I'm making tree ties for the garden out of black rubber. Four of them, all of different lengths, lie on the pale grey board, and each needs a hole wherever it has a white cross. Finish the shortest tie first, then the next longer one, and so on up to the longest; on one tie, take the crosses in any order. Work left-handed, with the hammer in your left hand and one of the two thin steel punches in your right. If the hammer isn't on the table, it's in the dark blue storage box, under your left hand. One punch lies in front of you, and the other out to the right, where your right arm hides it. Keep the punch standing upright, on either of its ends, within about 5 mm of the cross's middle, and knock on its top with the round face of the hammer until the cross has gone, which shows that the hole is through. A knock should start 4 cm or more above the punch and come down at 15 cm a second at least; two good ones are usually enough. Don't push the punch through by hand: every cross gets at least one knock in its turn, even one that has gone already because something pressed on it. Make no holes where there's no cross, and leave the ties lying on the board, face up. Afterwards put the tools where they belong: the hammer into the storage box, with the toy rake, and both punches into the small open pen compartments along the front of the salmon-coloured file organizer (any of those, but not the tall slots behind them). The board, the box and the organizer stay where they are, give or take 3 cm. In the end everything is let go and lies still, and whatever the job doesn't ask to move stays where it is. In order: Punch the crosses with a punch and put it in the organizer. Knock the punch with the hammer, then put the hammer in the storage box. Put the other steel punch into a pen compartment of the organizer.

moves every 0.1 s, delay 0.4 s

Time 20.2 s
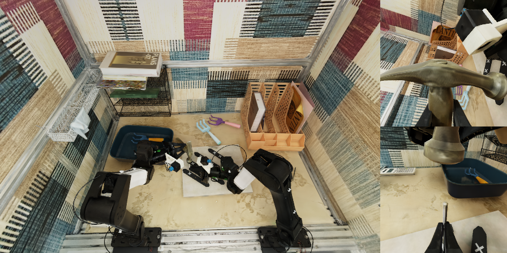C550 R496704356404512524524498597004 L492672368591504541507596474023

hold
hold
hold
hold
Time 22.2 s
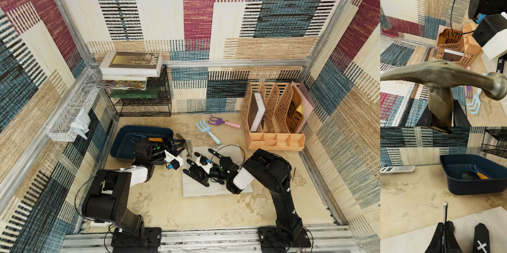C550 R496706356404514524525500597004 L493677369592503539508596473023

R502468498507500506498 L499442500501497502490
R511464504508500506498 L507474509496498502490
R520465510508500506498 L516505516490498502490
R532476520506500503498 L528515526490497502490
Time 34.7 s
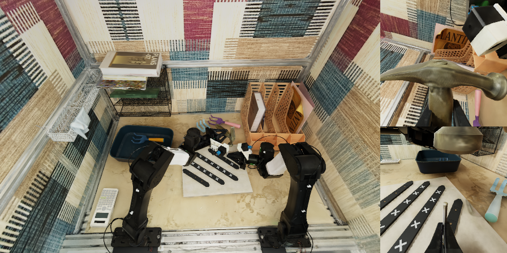C550 R545705376406514530531500595004 L542682388591499541511597477023

R507474489509501501497 L508452495503500499490
R514477483508502500497 L514477488
R521492480502503500497 L521501482
R522504480498503500497 L525510479498501502490
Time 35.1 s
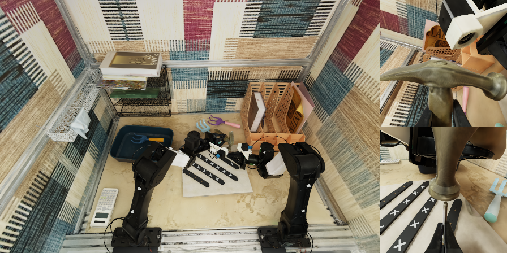C550 R545704376406512531531498595004 L542674389591499541511597476023

R514512486496502500497 L518509485
R505514492495500500497 L508510493
R499510495497499499497 L501510500
R499508496 L499509501
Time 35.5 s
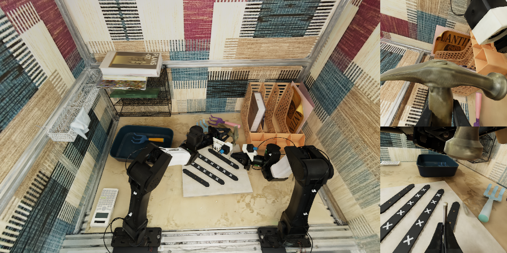C550 R551701372407511535534496594004 L547668385592499540511597477023

R499504497 L500509500
R499503497 L500510500
R499502497 L500509499
R499502497 L500509499
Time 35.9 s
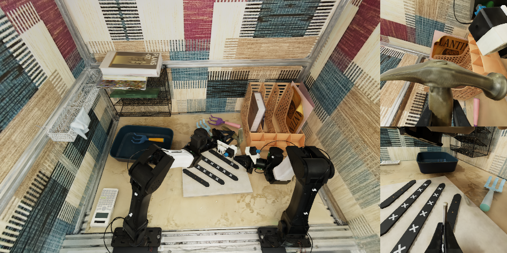C550 R553703371407512535535499594004 L549668383592499540511597477023

R499502498 L500509499
R499501498 L500508499
R499500498 L500504499
hold
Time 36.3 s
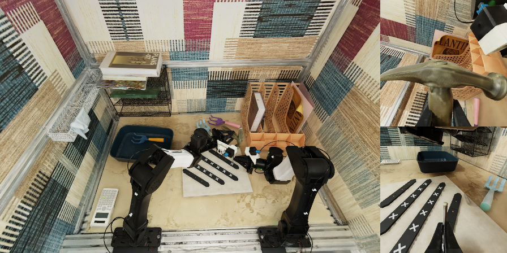C550 R553704371407512535535499594004 L549669383591499540512597477023

L501498499
L501498500
hold
hold
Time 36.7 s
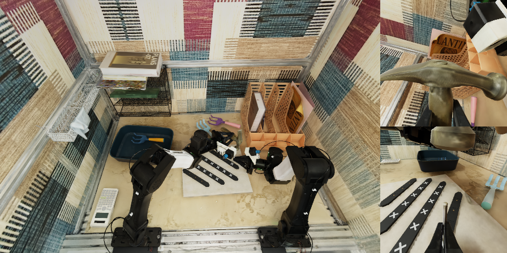C550 R553704370407513534535500594004 L549671383591499541511597477023

hold
hold
hold
hold
hold
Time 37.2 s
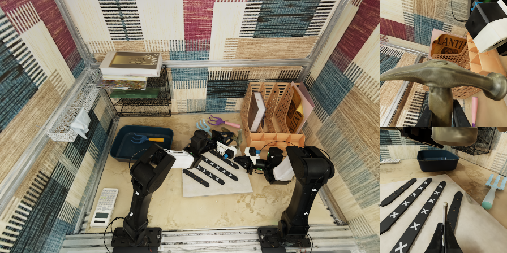C550 R553705370407513534535500594004 L549671383591499541511597477023

hold
hold
hold
R500503501499500500497 L501514498
R500506501498500500497 L502528497
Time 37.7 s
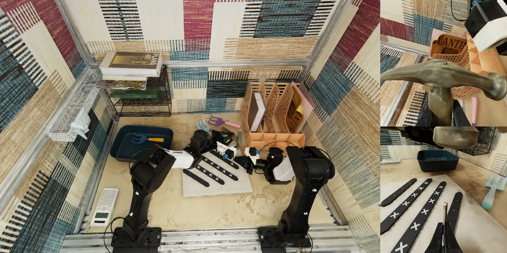C550 R553704370407513534535500594004 L549671383591499541511597477023

R500506502 L500552495
R500505502 L496572493
R500505501 L497523496
R500504502 L499464499
R499499502 L499448499498500503490
R499499502 L499435499
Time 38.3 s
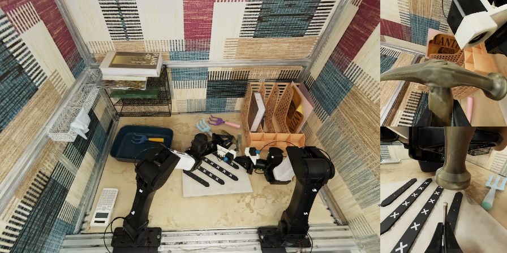C550 R553705370407514535535501594004 L550683382591499540511597477023

R500500502 L500465499
R500501502 L499509499
R500502502 L497556497
R500503500 L495582495497500503490
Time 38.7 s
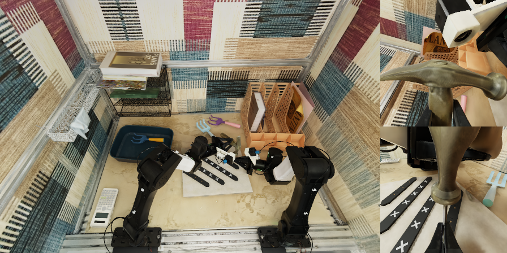C550 R553705370407514535535501594004 L550673383591499540512597477023

R500498499500500500497 L496534496498500503490
R500493498502500500497 L499465499
R500480498508500500497 L499449499499500503490
R500472496511500500497 L499439499
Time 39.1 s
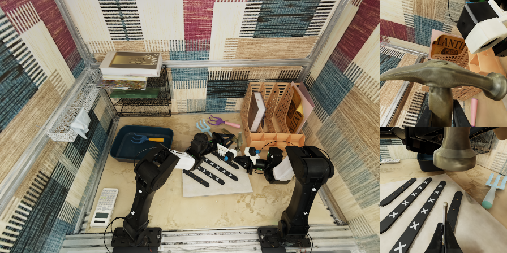C550 R553705370407513534535501594004 L550683382591499540511597477023

R491470487512498501497 L491447491
R483474477511495501497 L483466483500502500490
R471483466506492501497 L471486471499504501490
R463488461503490501497 L462497463498506502490
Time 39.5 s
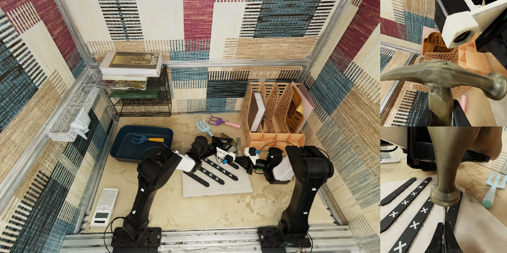C550 R553703370407512535535498594004 L550676383591500541510597477023

R460491460502490501497 L457498459499507501490
R461494462501492501497 L454489459501507499490
R468503470497495500497 L459486464504507497490
R473510478494497499497 L466487468505507496490
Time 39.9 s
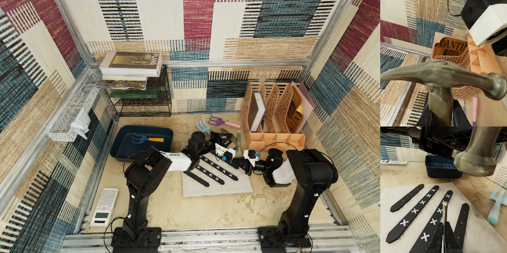C550 R545698361404509526526490596004 L544670375592501539509597476023

R485516492492500498497 L480492478505506496490
R493523500489503497497 L488498487503504497490
R500517504492504497497 L494496493503502497490
R500508505496504498497 L495494496503501498490
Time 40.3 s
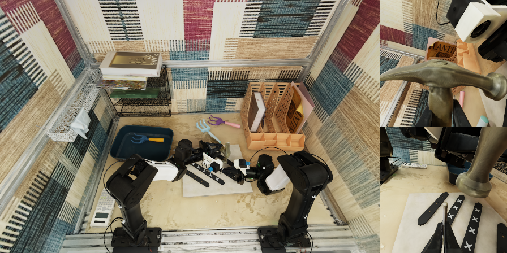C550 R532698349401508513512491599004 L531671364594502534507596474023

R500502505498503499497 L495497497
R500501504498503499497 L495499497
R500502504498503499497 L495499497
R500502503498503499497 L495499497
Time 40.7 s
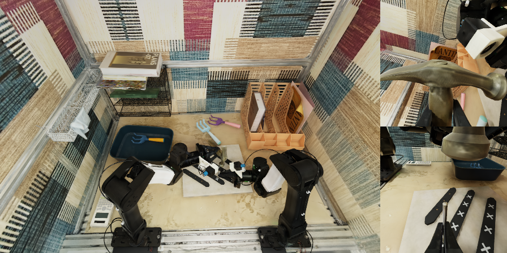C550 R531704348401512512512498599004 L530671362595499532509597476023

R500502502498503499497 L495499498
L496497499
L497495499
L499494499
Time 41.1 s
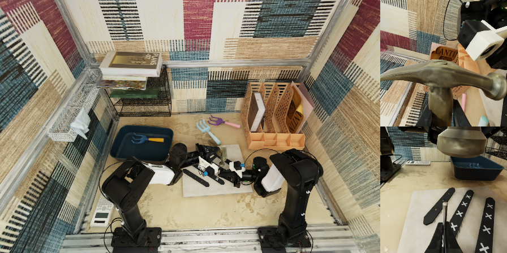C550 R531704348402512513513498599004 L529672361595500532508597476023

L500495499
L500497499
R500499498
hold
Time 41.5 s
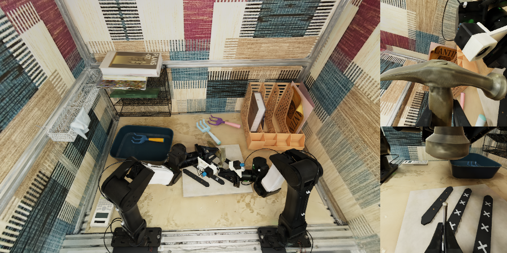C550 R531704349402513515515500599004 L528671361595499531509597476023

hold
hold
hold
hold
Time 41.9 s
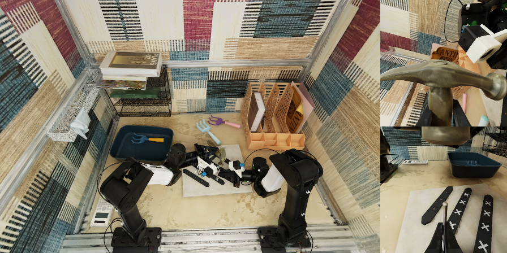C550 R531704349402513515515500599004 L528670361595499531509597477023

hold
hold
hold
hold
R500504500499499500497 L500515501
